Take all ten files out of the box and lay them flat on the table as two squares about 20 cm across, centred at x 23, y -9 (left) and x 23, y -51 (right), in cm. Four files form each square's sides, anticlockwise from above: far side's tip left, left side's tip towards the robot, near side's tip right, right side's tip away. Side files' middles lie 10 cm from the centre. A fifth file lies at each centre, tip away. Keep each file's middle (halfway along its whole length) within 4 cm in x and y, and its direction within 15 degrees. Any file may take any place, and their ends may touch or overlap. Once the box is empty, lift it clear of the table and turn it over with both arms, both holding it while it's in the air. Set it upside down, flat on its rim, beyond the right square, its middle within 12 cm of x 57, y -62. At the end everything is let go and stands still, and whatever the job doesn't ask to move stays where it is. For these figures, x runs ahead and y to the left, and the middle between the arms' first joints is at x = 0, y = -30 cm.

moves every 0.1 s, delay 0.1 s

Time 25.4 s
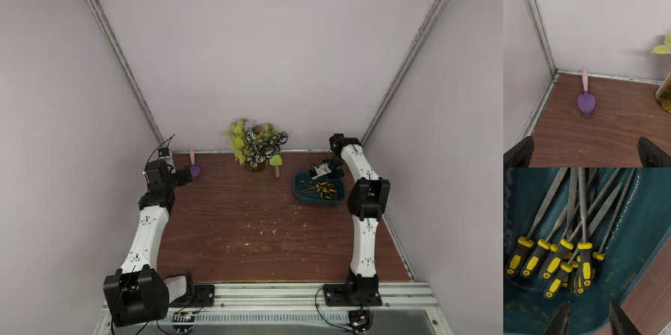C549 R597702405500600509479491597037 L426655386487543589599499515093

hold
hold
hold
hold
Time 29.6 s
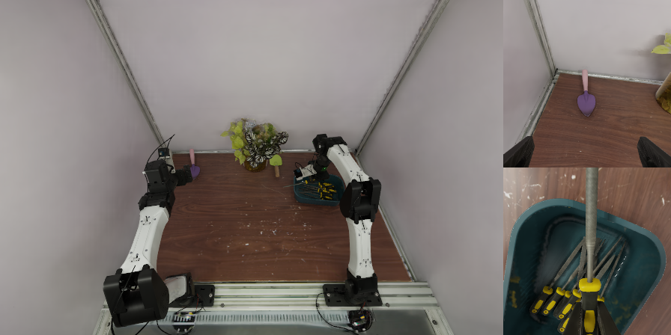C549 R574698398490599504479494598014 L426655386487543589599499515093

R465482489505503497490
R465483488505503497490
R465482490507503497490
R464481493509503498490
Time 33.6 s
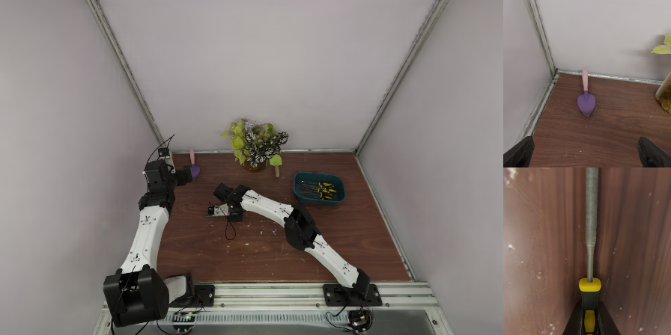C549 R481721365488597522497478597014 L426655386487543589599499515093

R495496506505501501490
R495496506505501501490
R495496506505501501490
R495496507505501501490
R495497506504501501490
R496497504
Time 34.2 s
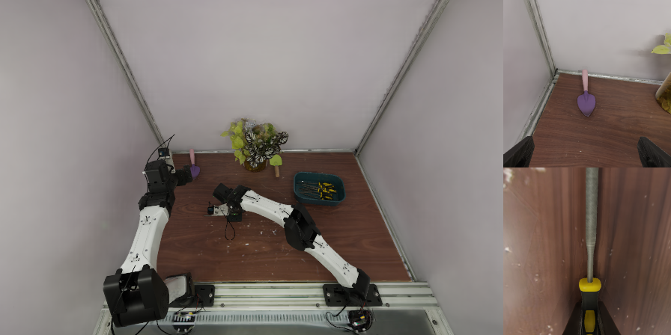C549 R481720365488596523498476597014 L426655386487543589599499515093

R497497504
R497496503
R497495502
R498497501
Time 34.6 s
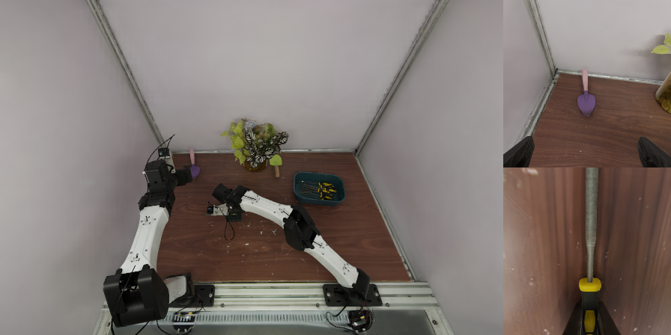C549 R480720366488596526499474597014 L426655386487543589599499515093

hold
hold
hold
R501500503499499500525
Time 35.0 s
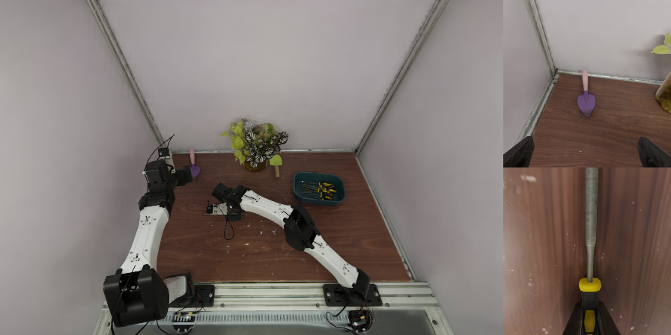C549 R480719367487596526499473596014 L426655386487543589599499515093

R501498507499499500525
R506485505500500500520
R514473500
R526466497498499497500
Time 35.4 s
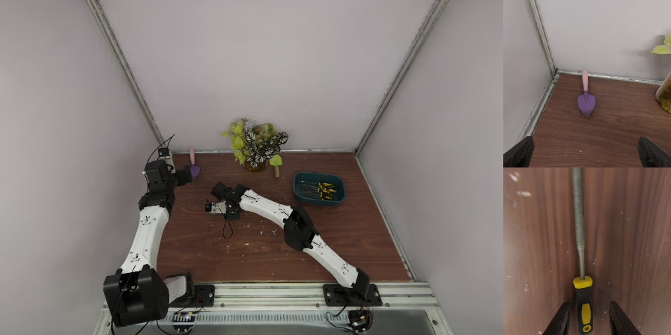C549 R478718368486595527499472596037 L426655386487543589599499515093

R534456498498498497500
R543452503
R547454508499499499500
R550465510
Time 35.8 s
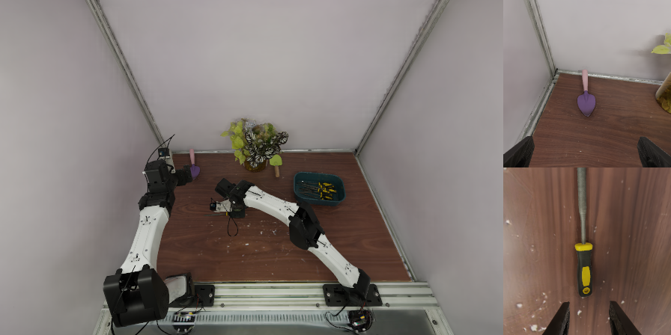C549 R485713367490596525497474597037 L426655386487543589599499515093

R547475511499500500500
R548483508
R544482509499500501500
R543479510500500502500
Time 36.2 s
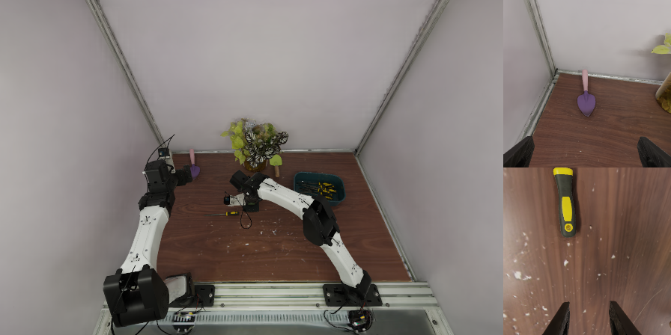C549 R502708371495597523499477597037 L426655386487543589599499515093

R542478511500501503500
R543479510500501503500
R544480509500501502500
R544481508500501502500
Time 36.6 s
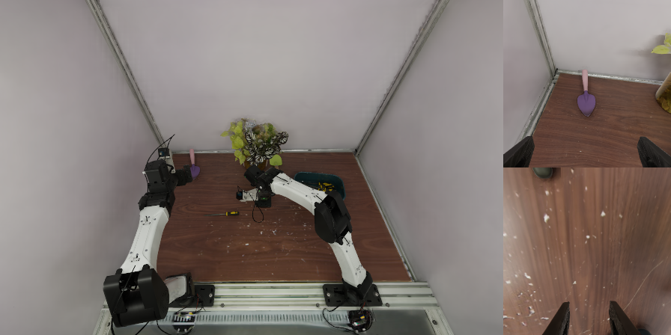C549 R516706375497597522503478597037 L426655386487543589599499515093

R544482507499501502500
R545482507499501502500
R545483507499501502500
R545484505499502502500
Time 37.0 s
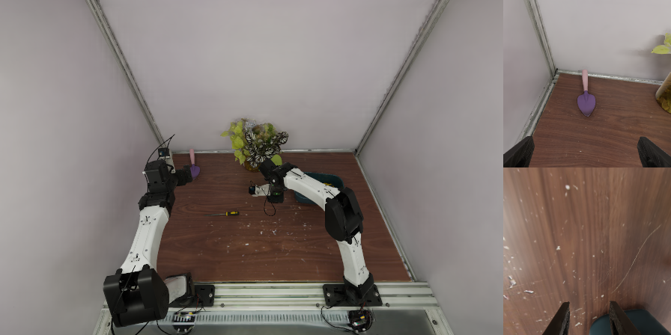C549 R530704379498598521507479597037 L426655386487543589599499515093

R545484504499502502500
R545484504499502502500
R545484504499502502500
R545485503498502501500
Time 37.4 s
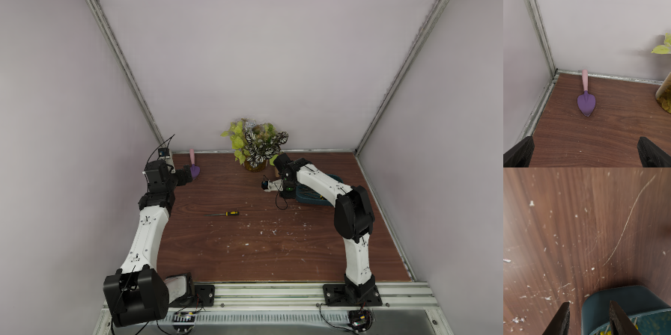C549 R542703383500598520512480597037 L426655386487543589599499515093

R545486502498502501500
R544487501498503501500
R545486499497503502500
R545486498497503502500
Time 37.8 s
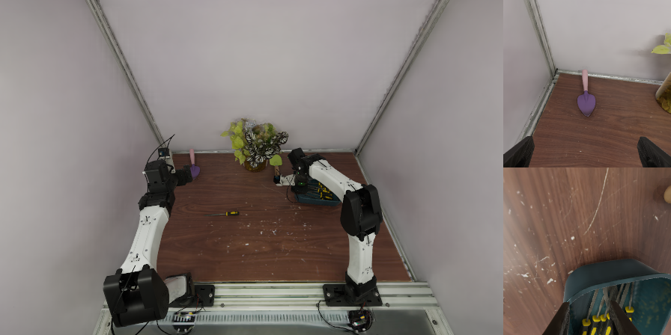C549 R558701389502598520519480596037 L426655386487543589599499515093

R545487497497503502500
R544487498497503502500
R543487499498503502500
R543488501498503502500
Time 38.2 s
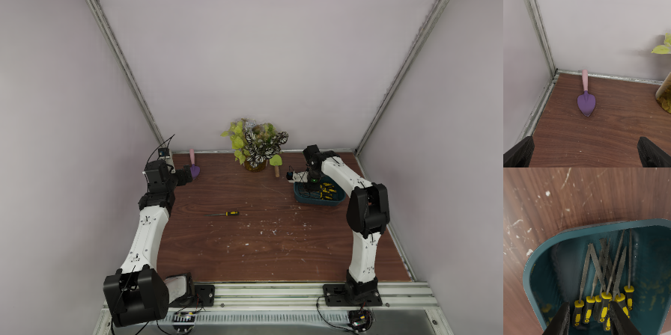C549 R571702391503598517525483595037 L426655386487543589599499515093

R542489503499503502500
R542493503498502503500
R541499502497502503500
R527502498496500503500
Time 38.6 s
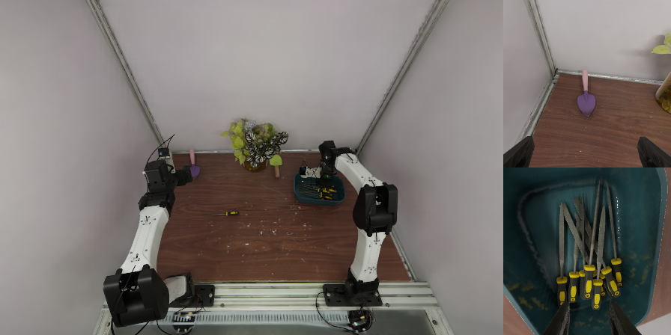C549 R587699395504598518532481593037 L426655386487543589599499515093

R523506497495500502500
R521506496495500503500
R521505497496500503500
R517503495496500503500
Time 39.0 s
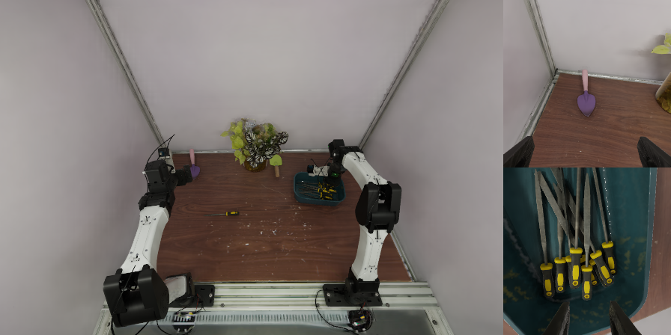C549 R596700397505598517534483592037 L426655386487543589599499515093

R516503495496500503500
R511502495496499503500
R511503495496499503500
R510503494496499503500
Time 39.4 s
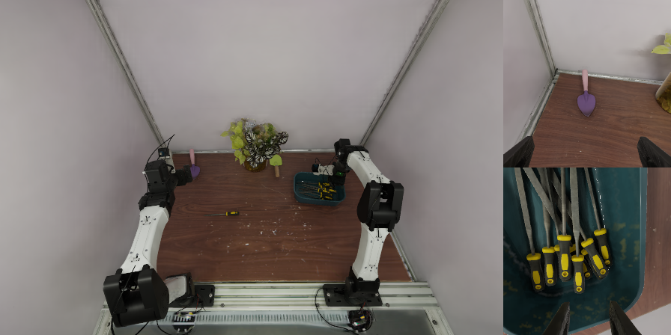C549 R601701399505599516536483592037 L426655386487543589599499515093

R510503494496500503500
R509502493497500503500
R508502494497500503500
R508502493497500503500
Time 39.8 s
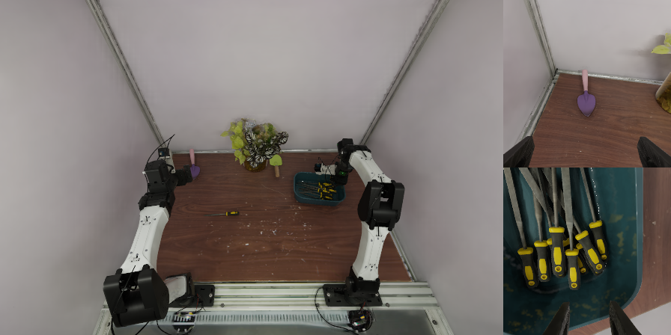C549 R604701399505599516537484591037 L426655386487543589599499515093

R506502494497499503500
R503502493497499503500
R501502493497499503500
R500501492497499503500
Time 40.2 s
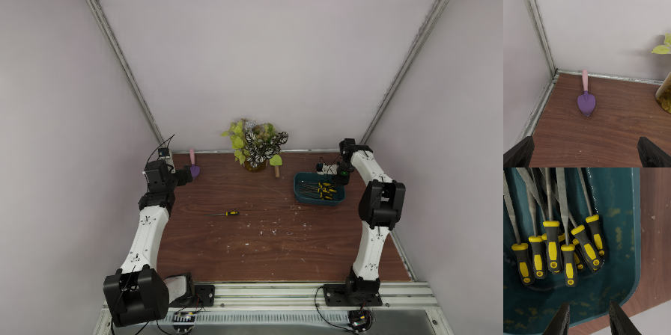C549 R606702400505599515538484591037 L426655386487543589599499515093

R500501492497499503500
R500501492497499503500
R500501493497499503500
R500501495
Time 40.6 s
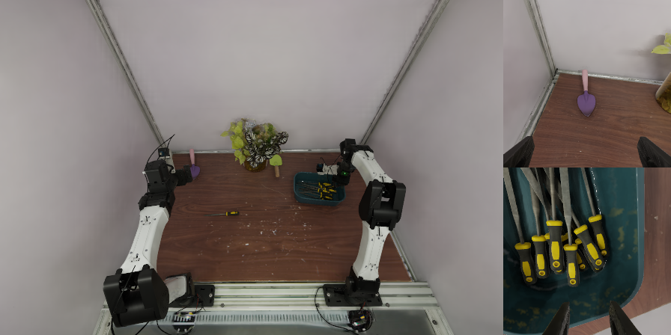C549 R606702399503599514537486592037 L426655386487543589599499515093

R499500497
hold
hold
hold
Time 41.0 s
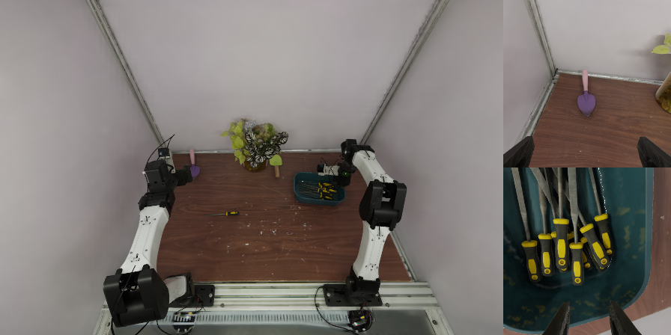C549 R606702398502599513537488592037 L426655386487543589599499515093

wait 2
R501509500501499498491
R501518499502498496491
R501526497502498496494
R502523498503498495500
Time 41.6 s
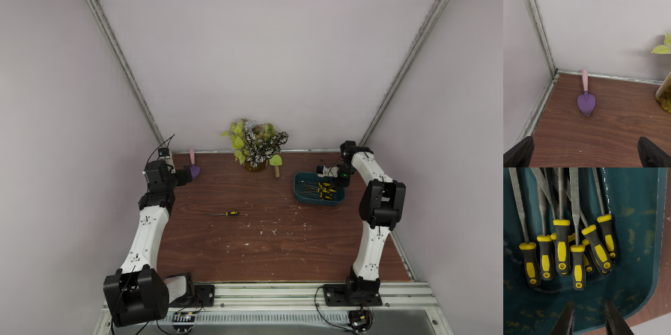C549 R606706397502599511536489592029 L426655386487543589599499515093

R503511504506499495500
R503505506506499496500
R502502505504499497500
R501502503502499497500
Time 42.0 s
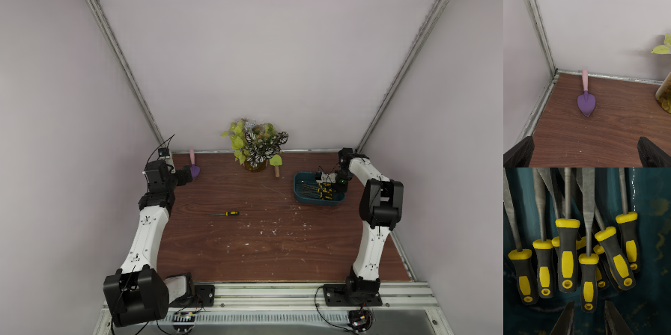C549 R606713395503599511536489593029 L426655386487543589599499515093

R501504501
R501506499500500497500
R501509498499500498500
R501512497497500498500
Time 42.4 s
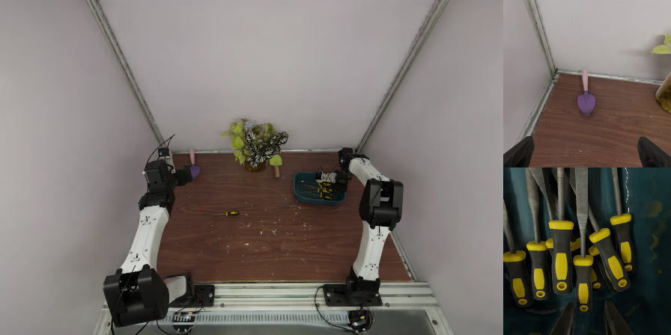C549 R607713396503599512535487593029 L426655386487543589599499515093

R500513496497500498500
R500511496498500498500
R500505497
R501503498
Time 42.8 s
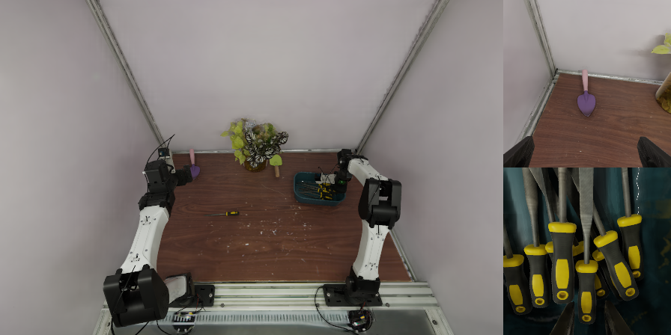C549 R607716396503599510535489593029 L426655386487543589599499515093

R501503497
R501503497
R501503497
R500502498
hold
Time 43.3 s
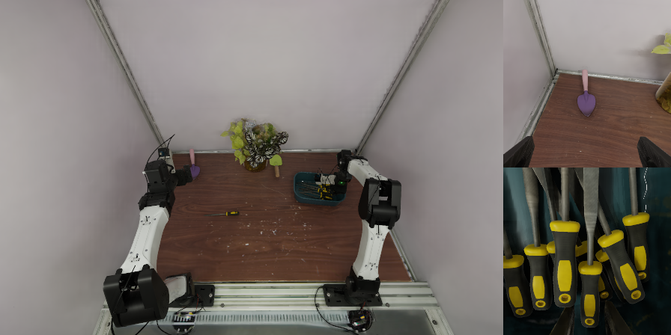C549 R607717395503599509535490593029 L426655386487543589599499515093

R499498501
R499498500
R499498500
R499498500
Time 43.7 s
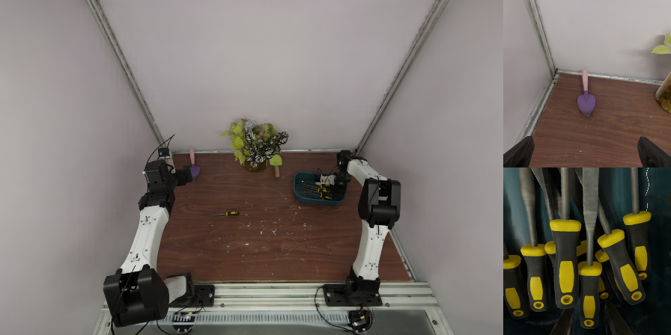C549 R607717396505599510535489593029 L426655386487543589599499515093

R499498499
R499498499
R499498500
R499498500
R499498499
R499498499
R499498500
R499498500
R499498500
R499498500
R499498500
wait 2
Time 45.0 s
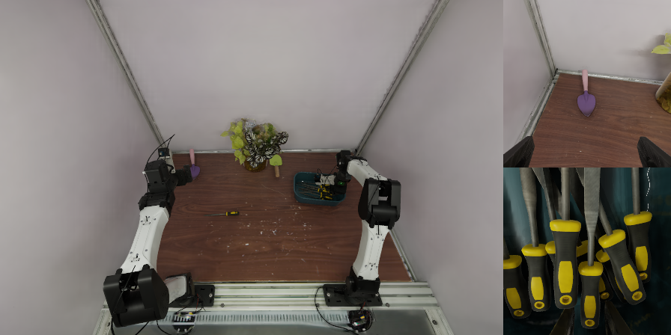C549 R607717395505599510535489593029 L426655386487543589599499515093

R500498501500500500472
R500498501500500500472
R500498501500500500487
R501498502501500500487
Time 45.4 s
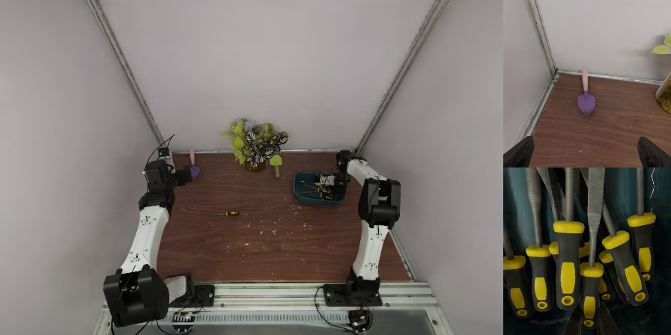C549 R607717395505599509535490593014 L426655386487543589599499515093

R501498502501500500487
R501498502
R501498502
R501498502
R501499502
R501499502
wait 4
R500477500501500503490
R499454499502500505490
R498440493502507506490
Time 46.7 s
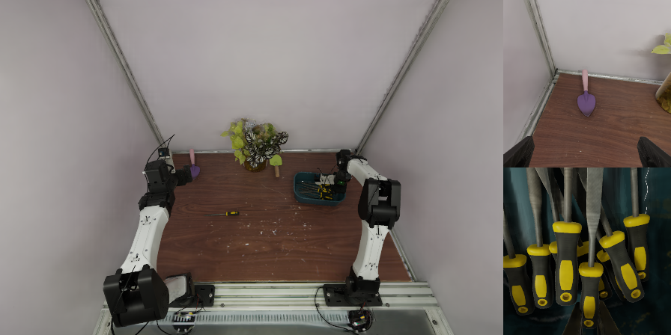C549 R606716395505599509535490593014 L426655386487543589599499515093

R497438485500513505490
R497456468496518505490
R495475457493520505490
R494494448492521505490
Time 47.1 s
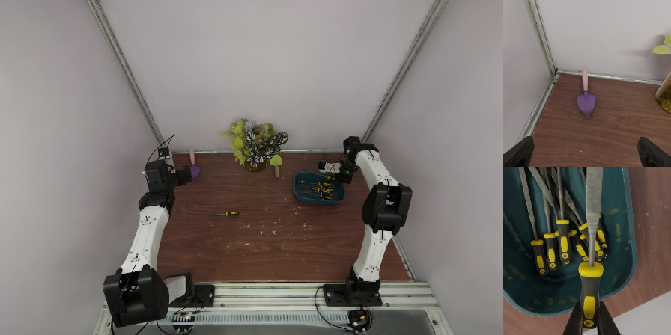C549 R605694395501599517544484589014 L426655386487543589599499515093

R493504446492522504490
R493508449494522504490
R493508454495522503490
R493508457497522503490
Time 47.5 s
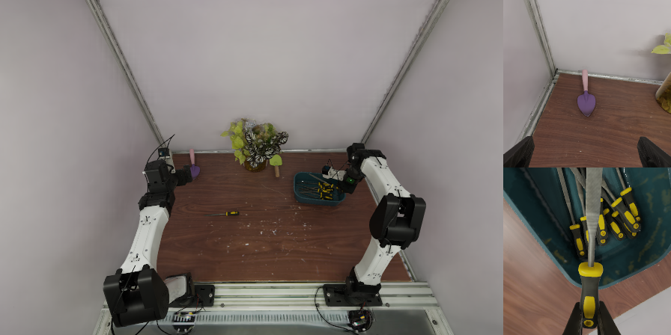C549 R604691380500599511559491580014 L426655386487543589599499515093

R492507459498522502490
R491508459498521502490
R491507460498521502490
R492508459498521502490
